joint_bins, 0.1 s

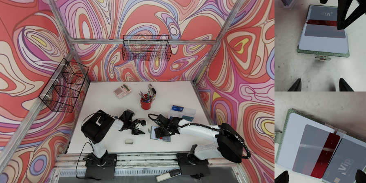R joints 51 79 42 -43 5 39, 162 -119 47, 16 9 -98, 20 -98 -5, 89. L joints -35 101 32 16 46 43, 198 14 26, -8 -83 -55, -100 8 3, 50. Camera -124 74 888, 63 -1 -77, -2 -100 1

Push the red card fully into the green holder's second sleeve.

126 136 135 121 124 138 255 128 128 128 128 128 128 142
